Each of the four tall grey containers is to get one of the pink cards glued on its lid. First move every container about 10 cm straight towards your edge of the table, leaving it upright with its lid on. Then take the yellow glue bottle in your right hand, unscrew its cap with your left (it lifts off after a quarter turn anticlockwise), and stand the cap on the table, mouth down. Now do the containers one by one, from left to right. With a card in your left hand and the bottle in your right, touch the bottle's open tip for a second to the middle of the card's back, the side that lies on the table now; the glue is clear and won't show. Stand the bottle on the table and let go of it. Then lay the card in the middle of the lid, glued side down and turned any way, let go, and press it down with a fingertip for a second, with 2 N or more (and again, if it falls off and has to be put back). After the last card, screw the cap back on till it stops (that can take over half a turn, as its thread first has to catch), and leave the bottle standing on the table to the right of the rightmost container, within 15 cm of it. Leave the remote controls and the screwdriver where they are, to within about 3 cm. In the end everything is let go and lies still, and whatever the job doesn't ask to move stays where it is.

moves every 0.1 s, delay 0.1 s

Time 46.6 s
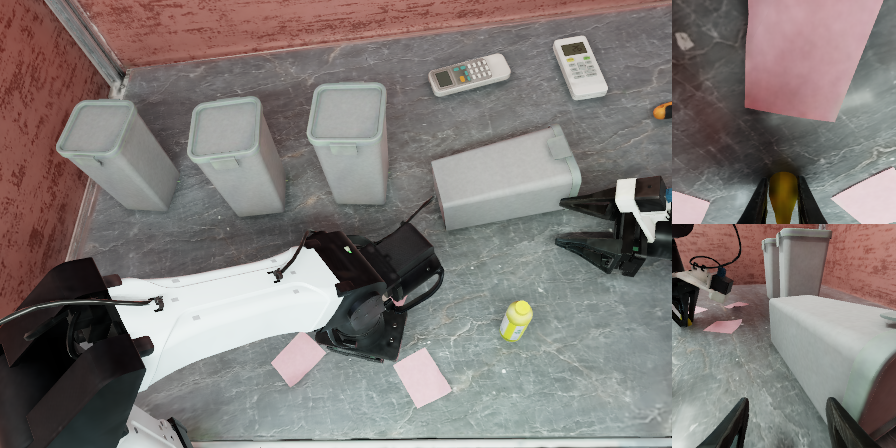C560 R551661334405505529529497596056 L485672296503600499596497472019

R507508508496502501500 L497502499
R506508504496502501500 L497502499
R506508504496502501500 L497502499
R506508504497502500500 L498502499
R506507504497502500500 L498502499
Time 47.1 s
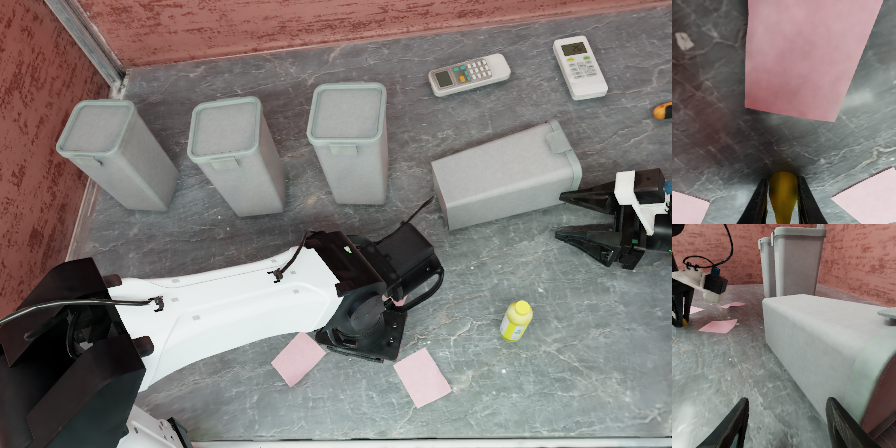C560 R551661336405505530529498596056 L485672296503600499596497472019

R505506503497502500500 L497502499
R503504502 L497502499
R501502501 L498502499
L497502499
L498502499
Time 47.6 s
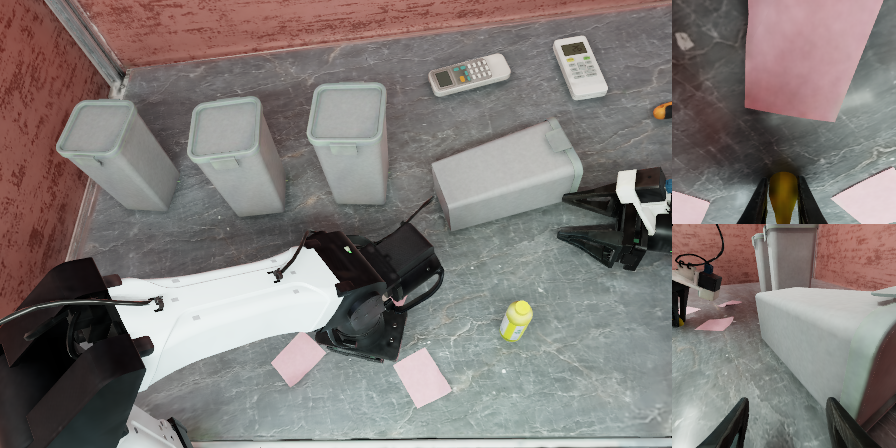C560 R552663336405506531531502595056 L485672296503600499596497472019

L498502499
L497502499
R503494495501501500500 L498502499
R506489491502502500500 L498502499
R509482486502505499500 L497502499
R509473484503506498500 L498502499
R508458504499512493536 L497502499
R507449524493518488536 L497502499
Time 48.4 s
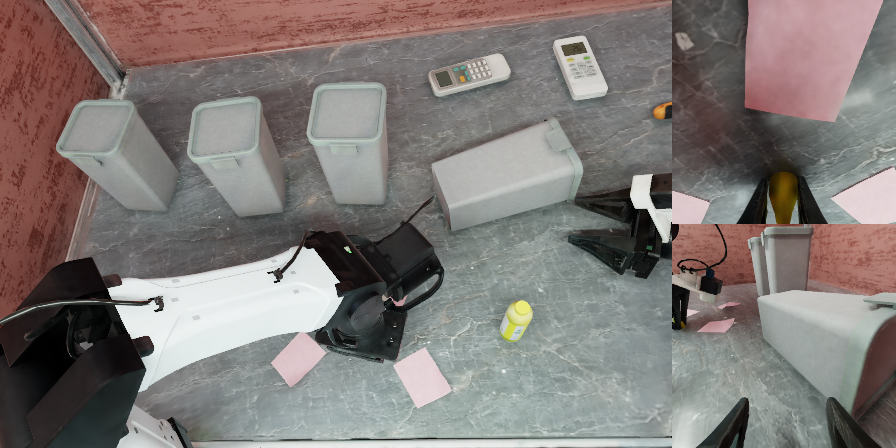C560 R556657334408508538538500592074 L485672296503600499596497472019

R502445536480523489519 L498502499
R496446540468527493500 L498502499
R484459532452529502500 L498502499
R477472523441531508500 L498502499
R472485513434533512500 L498502499
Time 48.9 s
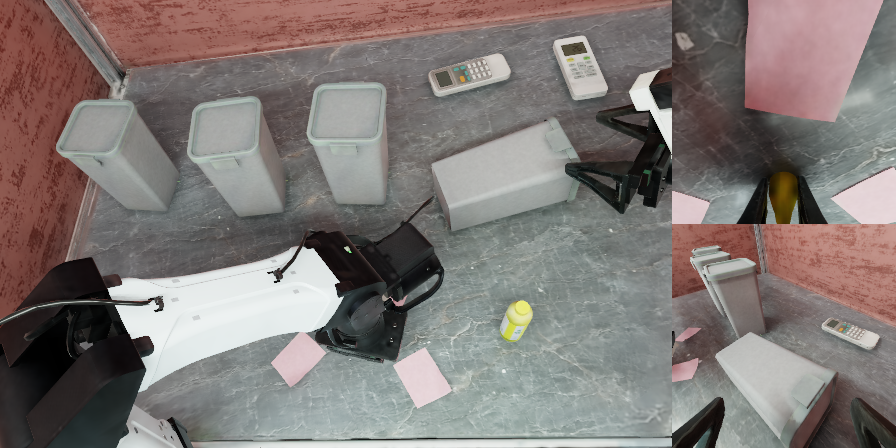C560 R552632350423530556562519576092 L485672296503600499596497472019

R470491506432534514500 L498502499
R469498499433537513500 L498502499
R468505495433539512500 L498502499
R469516492434542509500 L498502499
R470520489436544506500 L498502499
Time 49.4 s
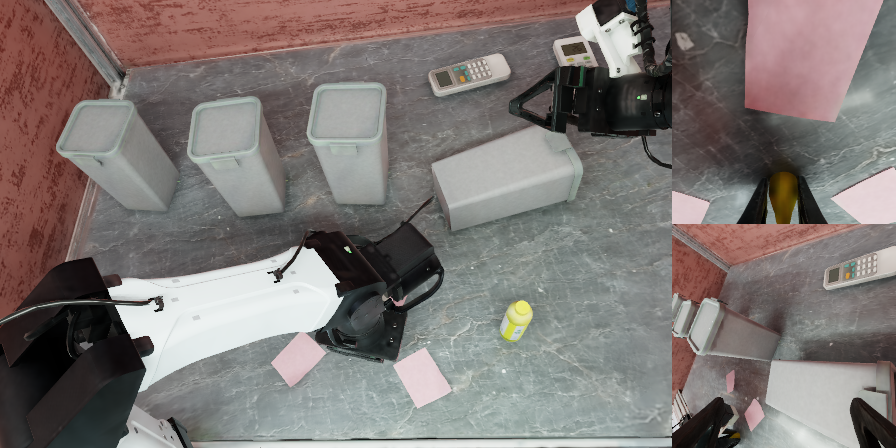C560 R537627356437561547574565515092 L485672296503600499596497472019

R475521486441548501500 L497502499
R477520485445551497500 L498502499
R483521484451556492500 L498502499
R487523484455558487500 L497502499
R495525483463558483500 L498502499
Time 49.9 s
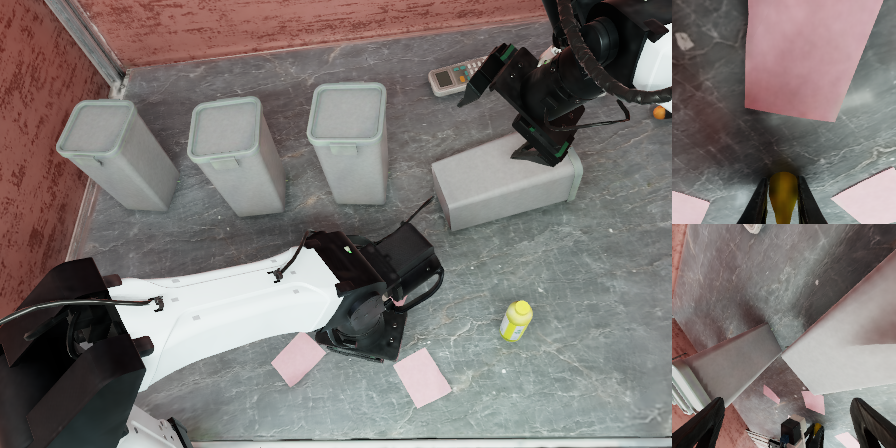C560 R526634355462588527561546436092 L485672296503600499596497472019

R501525484470557480500 L498502499
R508526484478545482500 L498502499
R510525487484532485500 L498502499
R511522489489520489500 L498502499
R508519494493511492500 L498502499
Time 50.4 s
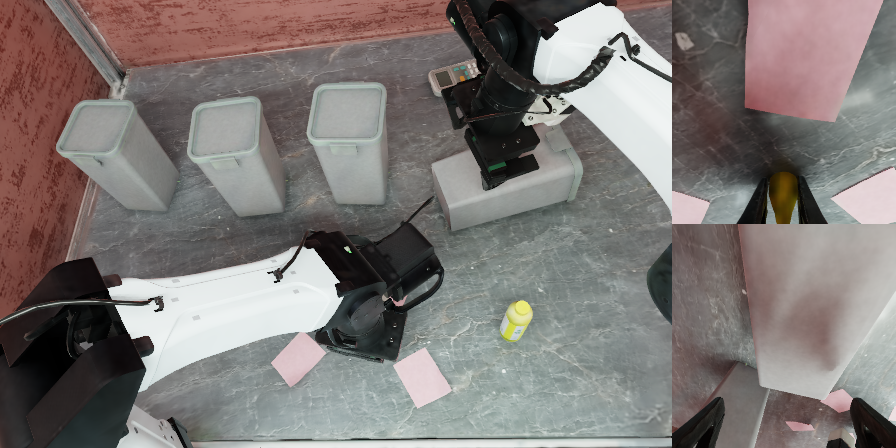C560 R525645351489599511528514405092 L485672296503600499596497472019

R505511496496507495500 L498502499
R502504498498504496500 L498502499
R501501498499503497500 L498502499
L498502499
R501500497 L498502499
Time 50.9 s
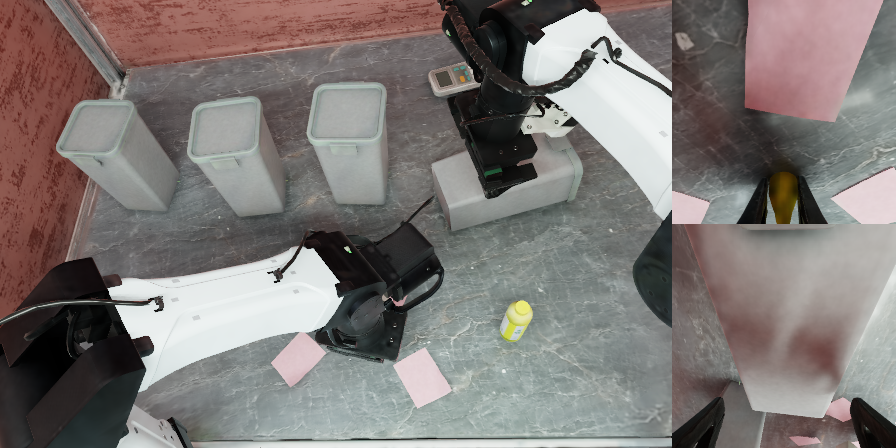C560 R526647351493599509524510403092 L485672296503600499596497472019

R501500497 L498502499
R500500498 L498502499
L498502499
L498502499
L498502499
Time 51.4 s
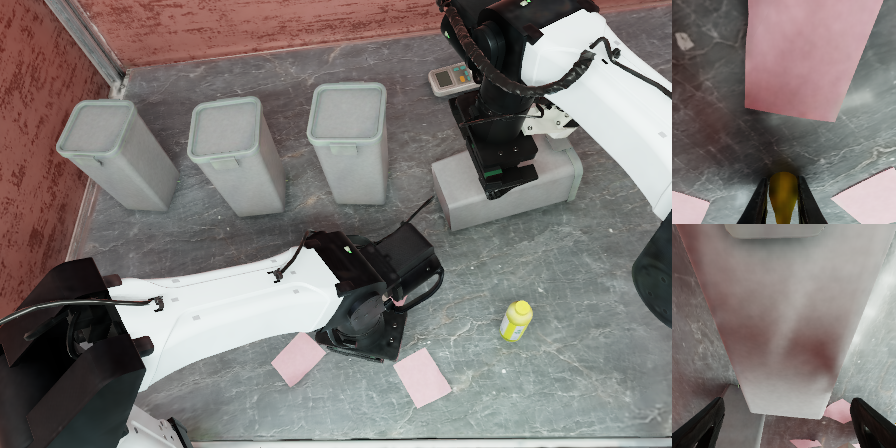C560 R526647350495600508523509403092 L485672296503600499596497472019

L498502499
L498502499
L498502499
L498502499
L498502499
R500501501 L498502499
R499503501 L498502499
R497504502 L498502499
R496506503500499500500 L498502499
R496507503 L498502499
R496507503 L498502499
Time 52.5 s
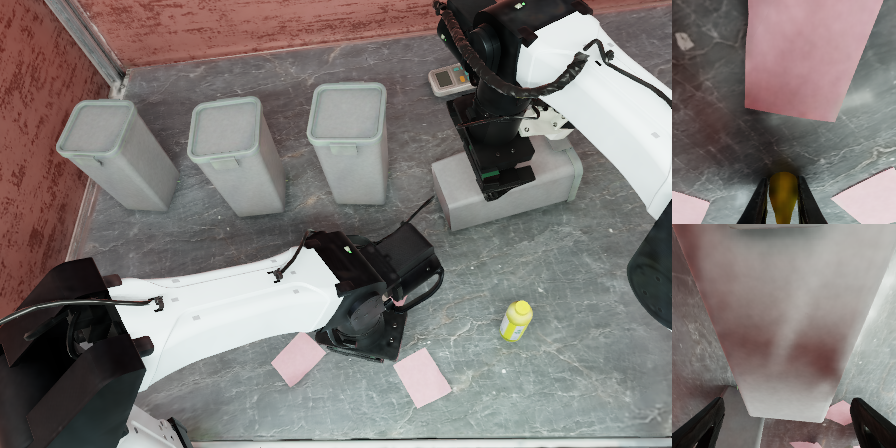C560 R526649351495600507523508403092 L485672296503600499596497472019

R497507502500499500500 L498502499
R498508502 L498502499
R498511502498499499500 L498502499
R498512502 L498502499
R499512501498499499500 L498502499
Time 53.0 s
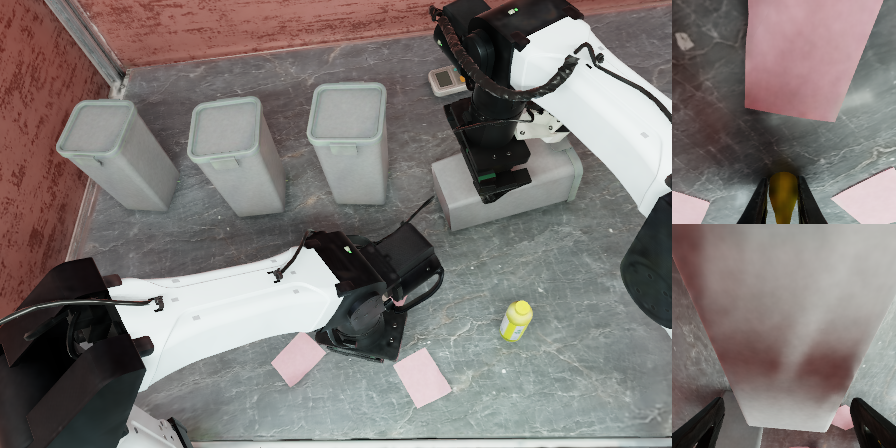C560 R525652351496600506523507403092 L485672296503600499596497472019

R500511499 L498502499
R499511499498499499500 L498502499
R499514499497499499500 L498502499
R500516499497499498500 L498502499
R500514499497499499500 L497502499
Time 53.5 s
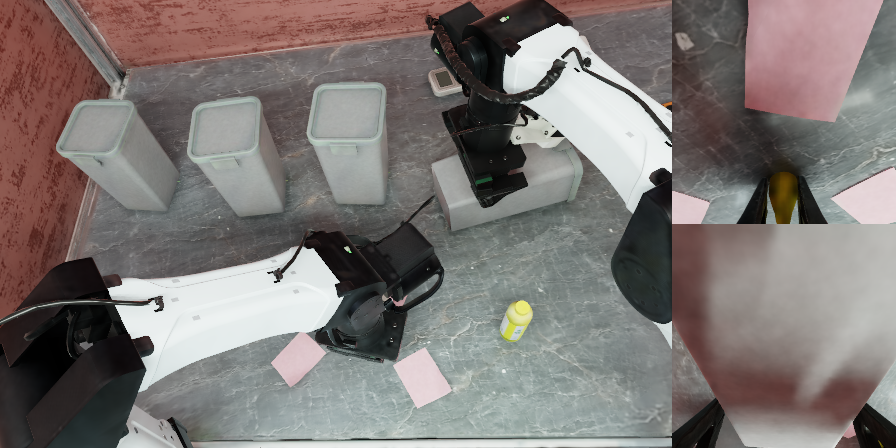C560 R525657351498600503523503403092 L485672296503600499596497472019

R499507500 L498502499
R499503500 L498502499
L498502499
L498502499
L498502499
L498502499
L498502499
L498502499
L497502499
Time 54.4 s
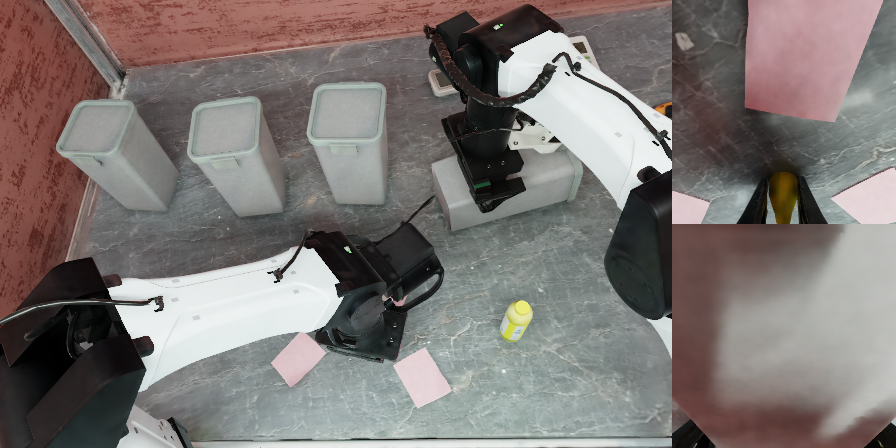C560 R525658351498600502523502403092 L485672296503600499596497472019

L498502499
L498502499
L498502499
L498502499
R500500498499500500474 L498502499
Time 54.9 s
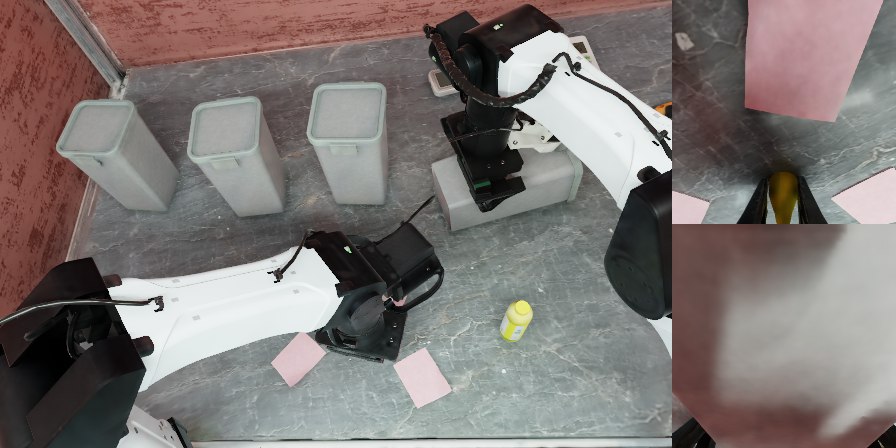C560 R525658352498600502524503403092 L485672296503600499596497472019

R500500499499500500474 L498502499
R500500499499500500482 L498502499
R500500499499500500482 L497502499
R500497499500500500482 L498502499
R499494500501500501490 L498502499
R500490500502501501490 L498502499
R500486499503501501490 L497502499
R504480497504501502490 L498502499
R507474495504502502490 L498502499
R508469495505502502490 L498502499
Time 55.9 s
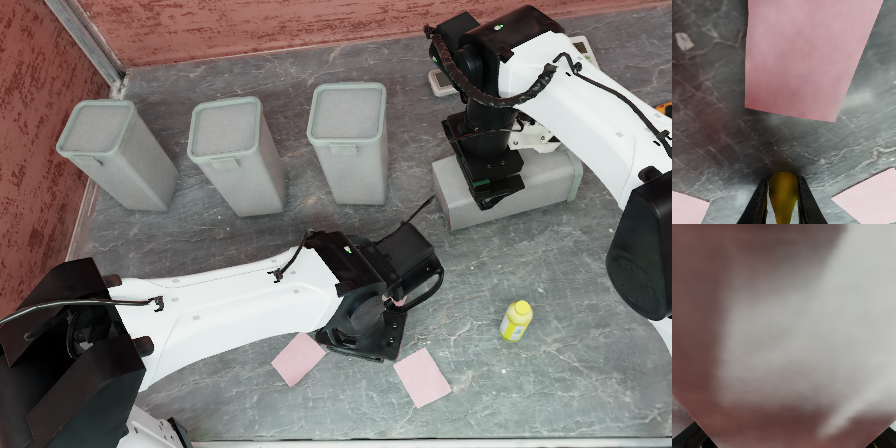C560 R525658351498600502524502403085 L485672296503600499596497472019

R508466497506502502490 L498502499
R507468499506502502490 L498502499
R506472500505502502490 L498502499
R505477500504502502490 L498502499
R505480500504502501490 L498502499
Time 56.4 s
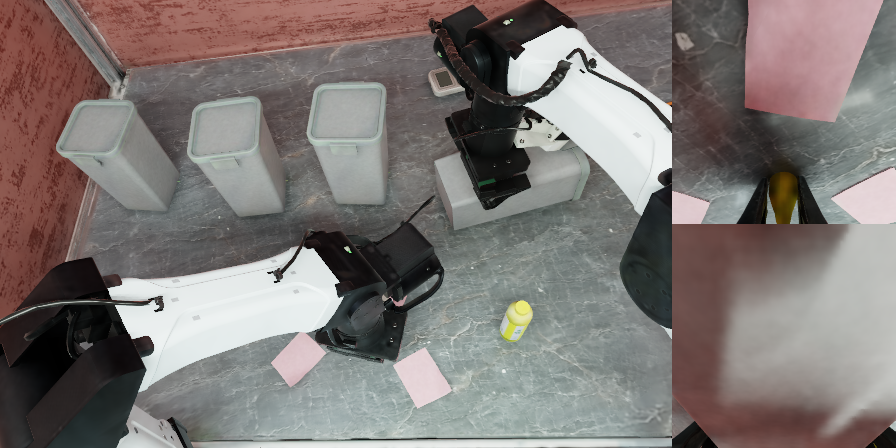C560 R526655349497600503524504403085 L485672296503600499596497472019

R505480501504502502490 L498502499
R505480501504502501490 L498502499
R505481502504502501490 L498502499
R504487501503502501490 L498502499
R503494502 L498502499
